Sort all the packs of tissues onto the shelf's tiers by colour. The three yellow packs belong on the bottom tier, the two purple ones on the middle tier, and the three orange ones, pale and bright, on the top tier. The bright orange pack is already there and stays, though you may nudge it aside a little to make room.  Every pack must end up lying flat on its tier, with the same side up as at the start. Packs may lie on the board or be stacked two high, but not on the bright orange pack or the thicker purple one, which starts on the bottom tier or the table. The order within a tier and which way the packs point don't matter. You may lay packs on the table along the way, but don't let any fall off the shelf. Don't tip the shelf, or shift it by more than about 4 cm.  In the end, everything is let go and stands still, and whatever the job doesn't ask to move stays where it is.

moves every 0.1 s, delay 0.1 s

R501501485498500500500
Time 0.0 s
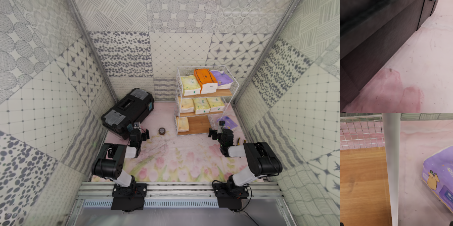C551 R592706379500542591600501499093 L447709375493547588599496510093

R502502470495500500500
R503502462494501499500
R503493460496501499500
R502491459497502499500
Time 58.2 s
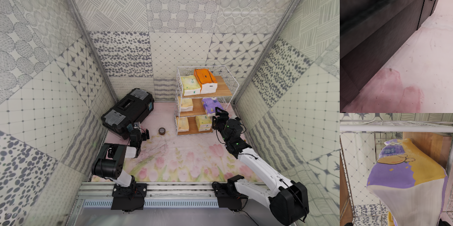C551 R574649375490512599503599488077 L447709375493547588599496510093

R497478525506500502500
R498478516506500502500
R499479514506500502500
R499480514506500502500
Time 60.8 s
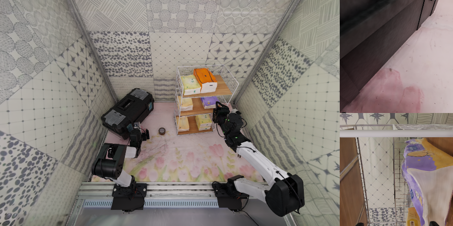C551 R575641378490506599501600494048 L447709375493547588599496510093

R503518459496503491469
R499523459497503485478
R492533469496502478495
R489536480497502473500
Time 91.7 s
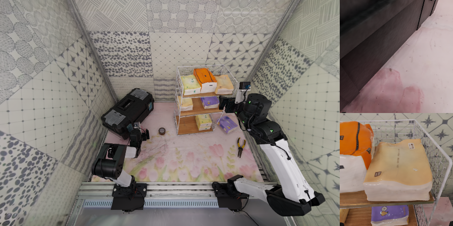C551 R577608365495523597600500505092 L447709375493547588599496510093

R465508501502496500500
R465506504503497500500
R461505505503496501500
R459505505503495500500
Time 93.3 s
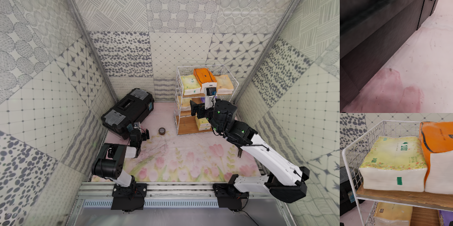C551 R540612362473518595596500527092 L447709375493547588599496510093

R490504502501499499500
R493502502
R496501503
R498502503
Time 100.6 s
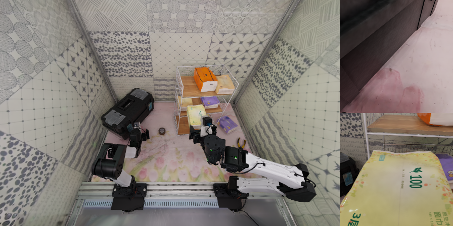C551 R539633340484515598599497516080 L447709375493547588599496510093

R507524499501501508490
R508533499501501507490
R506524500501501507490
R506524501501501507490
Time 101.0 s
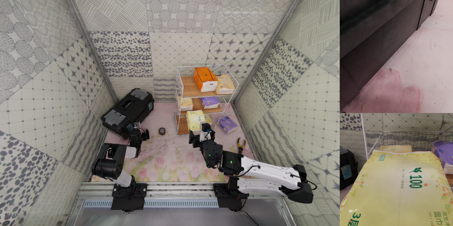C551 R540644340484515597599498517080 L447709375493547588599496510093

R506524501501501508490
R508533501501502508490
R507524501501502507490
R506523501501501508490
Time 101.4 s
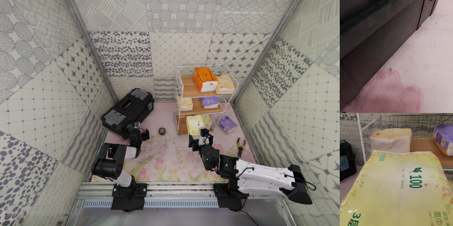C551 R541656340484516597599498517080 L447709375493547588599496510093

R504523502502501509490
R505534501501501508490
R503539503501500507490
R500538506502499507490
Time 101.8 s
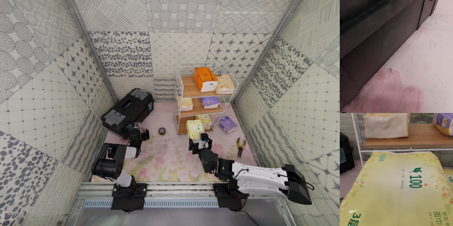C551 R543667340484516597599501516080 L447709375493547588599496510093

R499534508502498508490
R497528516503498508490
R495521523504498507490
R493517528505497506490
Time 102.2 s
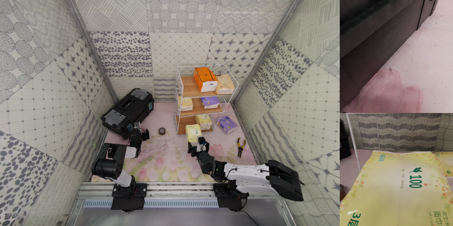C551 R543683344483518597599501517080 L447709375493547588599496510093

R493515531505497505490
R493512532505497505490
R493510534504497504490
R492500524505497505490
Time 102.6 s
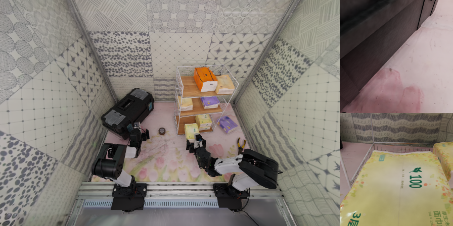C551 R543694354484520597599499516080 L447709375493547588599496510093

R490497527505497505490
R490500530505498505490
R492509536504499503490
R495506527503499502490
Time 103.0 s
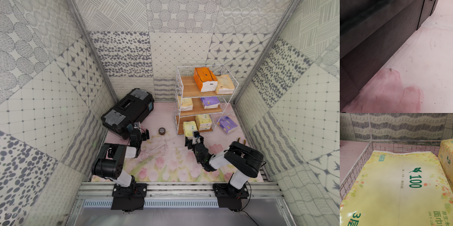C551 R542699363483520597599500517080 L447709375493547588599496510093

R494506526503499502490
R493505529504499502490
R494512536503500501490
R497519537
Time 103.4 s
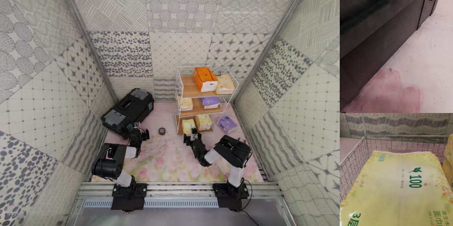C551 R541705372484521596599499517080 L447709375493547588599496510093

R497518536502500500490
R496508525503500501490
R496505522503500502490
R498504520503501502490
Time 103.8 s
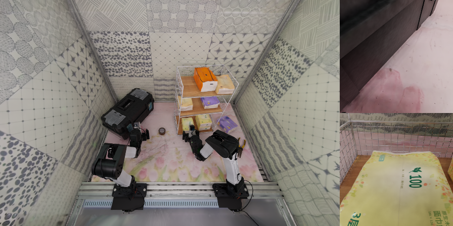C551 R541713382486523596599498515080 L447709375493547588599496510093

R499504517503501501490
R501503510
R502502503
R501501501500500499514
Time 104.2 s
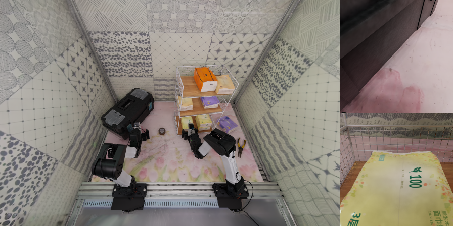C551 R540714386486520597599500514080 L447709375493547588599496510093

R501501501500500499514
R502501501500500499512
R502501501
R501501501
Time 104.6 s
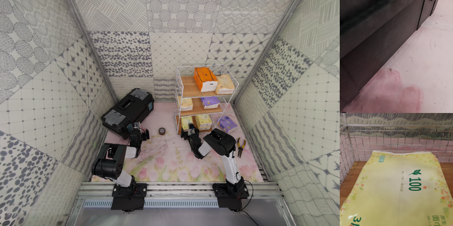C551 R540714386486520597599499514092 L447709375493547588599496510093

hold
R502500493500501501500
R503499487
R504498482
R505498484
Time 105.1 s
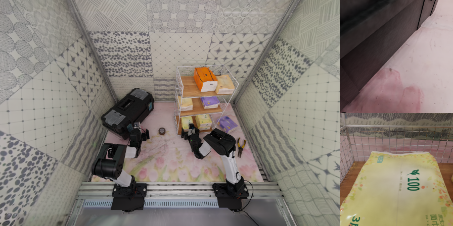C551 R541714386486520597599499514092 L447709375493547588599496510093

R502495486
R501490488502501502500
R501489487502501502500
R501489486502501502500
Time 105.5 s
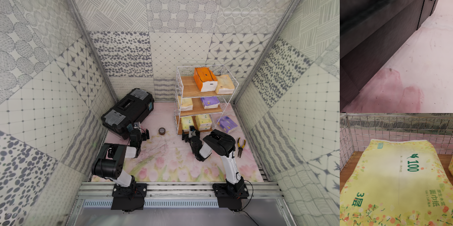C551 R542717382486522597599497515092 L447709375493547588599496510093

R501487487502501502500
R501485488503502503500
R501485491503502503500
R501486493503502503500
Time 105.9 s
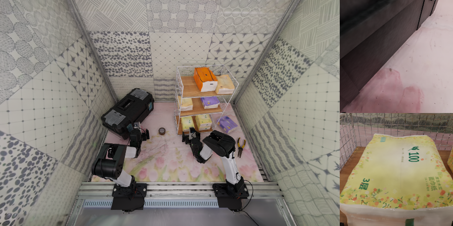C551 R542717379486522596599497515092 L447709375493547588599496510093

R501487495502502503500
R501488496502502503500
R501488496502501503500
R501488496502501503500
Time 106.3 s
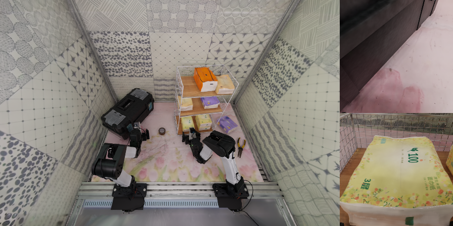C551 R542716378486522597599497515092 L447709375493547588599496510093

R501490497501501503500
R500493499
hold
R501503499
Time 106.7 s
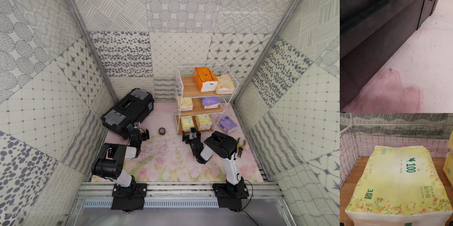C551 R542712378486519597599500514092 L447709375493547588599496510093

R501505499
R500504499
R500504499
R500503499
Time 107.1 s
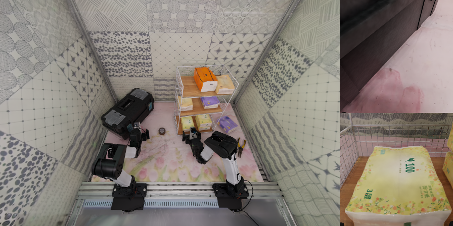C551 R542713378487519597599500514092 L447709375493547588599496510093

R500502500
hold
hold
hold
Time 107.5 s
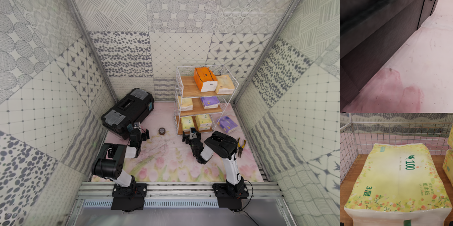C551 R542713377487520597599499514092 L447709375493547588599496510093

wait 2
R504492487499501498500
R509484473498502496500
R510472463498502493500
R509465463500502492500
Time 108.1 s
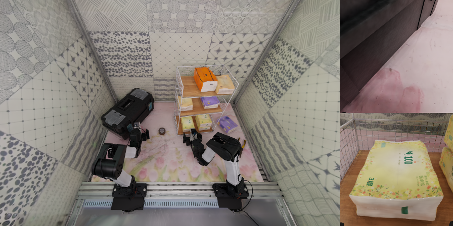C551 R543711372487522597599497514092 L447709375493547588599496510093

R506463470501501485500
R505465475502500476500
R503466481502499471500
R502467484503498468500
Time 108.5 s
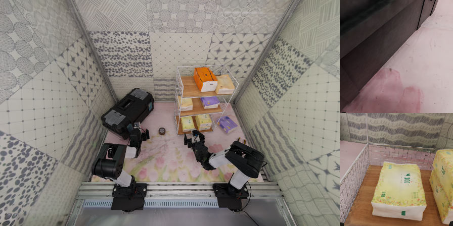C551 R542694362486518597598489516092 L447709375493547588599496510093

R500468490503498468500
R497464496504498468500
R493459502505498469500
R492456505505498470500
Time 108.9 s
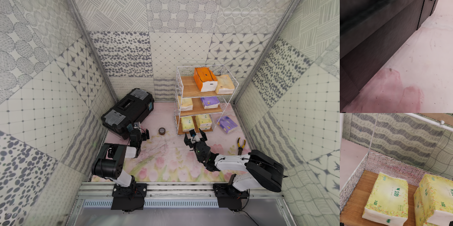C551 R541681358487515598591464518092 L447709375493547588599496510093

R491456508505498470500
R491456510505498470500
R491452513506498475500
R491448515507499480500
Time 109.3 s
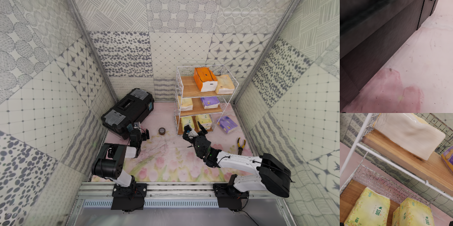C551 R538667361488512599579441517092 L447709375493547588599496510093

R495462511508498464500
R497478507508496446500
R501493504508495429500
R501496504509495422500
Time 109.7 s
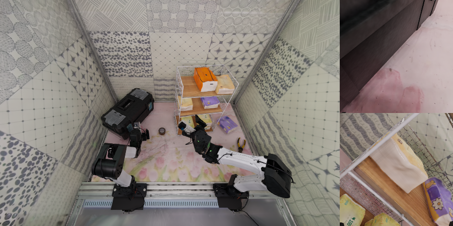C551 R536657363488509599554417514092 L447709375493547588599496510093

R501493504508496442500
R501491504506498464500
R501491504504499482500
R501491504503500491500
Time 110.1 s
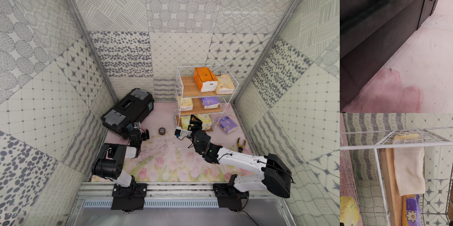C551 R536658363488509599503401510092 L447709375493547588599496510093

R501491504502500496500
R501492504
R500491503
R499493502
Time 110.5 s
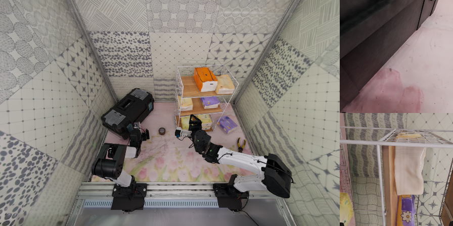C551 R537657363488509599496400509092 L447709375493547588599496510093

R499495501
hold
hold
hold
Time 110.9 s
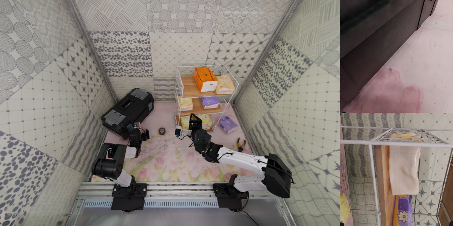C551 R537656364489508599497400508092 L447709375493547588599496510093

hold
R496500512500499501500
R492500525500497501500
R490502536
R488507540498497499500
R487510539498497499500
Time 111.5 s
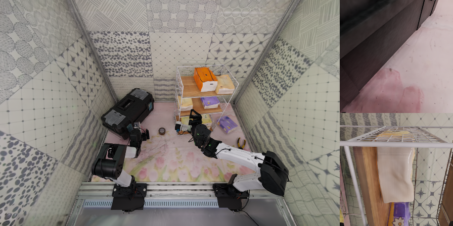C551 R537654372489507599498400507092 L447709375493547588599496510093

R487508538498497499500
R489508536498498499500
R491509533
R493510527
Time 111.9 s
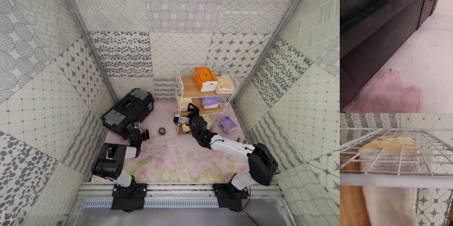C551 R535654384490508599499400508092 L447709375493547588599496510093

R494512516498498498500
R494512508498499498500
R494518502496498498500
R494523501494499497500
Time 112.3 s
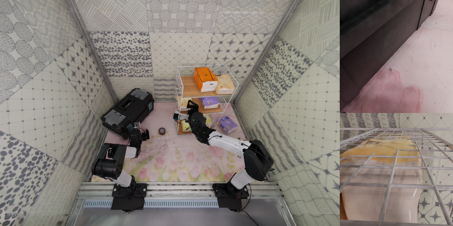C551 R535654389490508599500400508092 L447709375493547588599496510093

R494527500493499497500
R495528500493499498500
R495528500493499498500
R496527500493499498500
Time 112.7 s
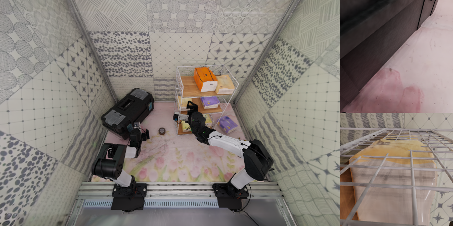C551 R535655389489511599498401511092 L447709375493547588599496510093

R495529499492499498500
R495530499491499498500
R495529498491499498500
R495526499492499498500
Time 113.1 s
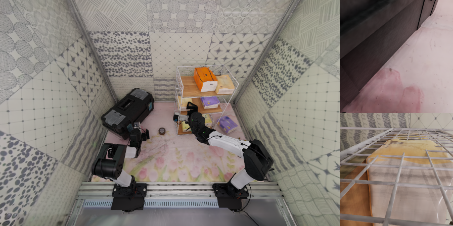C551 R535658388490514598498401514092 L447709375493547588599496510093

R495522500494499498500
R495519500495499499500
R495516501496499499500
R495516501497499499500
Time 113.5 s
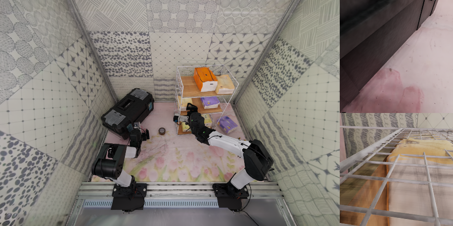C551 R535660388490518598497402518092 L447709375493547588599496510093

R495515501497499499500
R496513501
R497510500
R498510500
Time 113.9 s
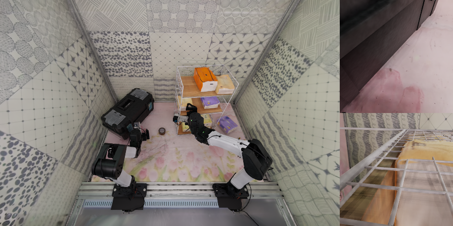C551 R535661389489518598497402518092 L447709375493547588599496510093

R499509499
R499509499
R500509499
R500508499
R500508499
R500508499
R500507499
R500507499
R500507499
R500507499
R500507499
R500507499
R500506499
R500506499
R500505499
R500505499
R500505499
R500505499
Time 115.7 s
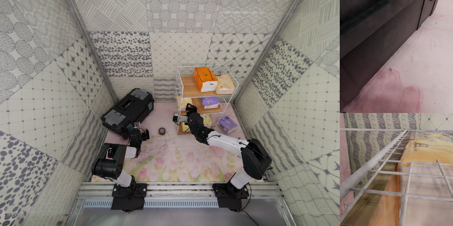C551 R534662389489519598498402518093 L447709375493547588599496510093

R500504499
R500504499
R500504499
R500504499
R500504499
R499503499
R500503499
R500503499
R500503499
R500503499
R500503499
R500503499
R500503499
R505505498498500499500
R510506496496500499500
R514506490495500499500
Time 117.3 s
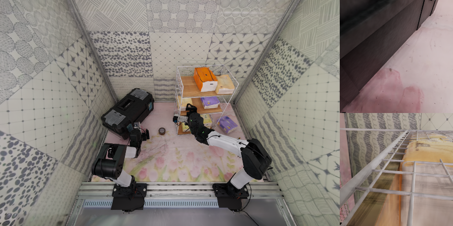C551 R534662389489519598498402518093 L447709375493547588599496510093

R518507485494501498500
R519507481494503498500
R520507480493504498500
R520508480493505498500
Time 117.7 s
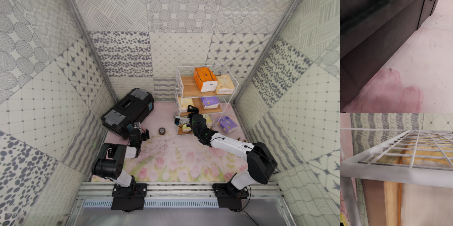C551 R536662384485521597496402521093 L447709375493547588599496510093

R519507478493505499500
R518507478494505499500
R518507477494505498500
R516496484496505498500
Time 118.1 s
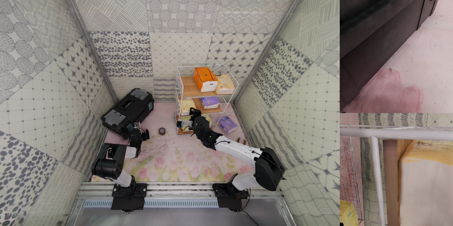C551 R539662378484525596496403524093 L447709375493547588599496510093

R514485491498505499500
R511474496501506500500
R509464499503506502500
R509465500505506503500
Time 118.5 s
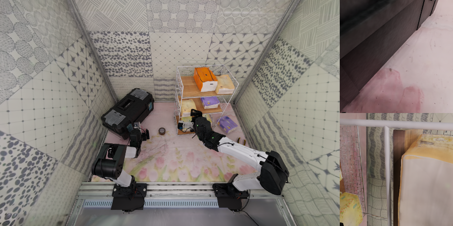C551 R540662375485530594492405529093 L447709375493547588599496510093

R508466501506505505500
R508466501508505506500
R508466501508505507500
R507466501508505507500
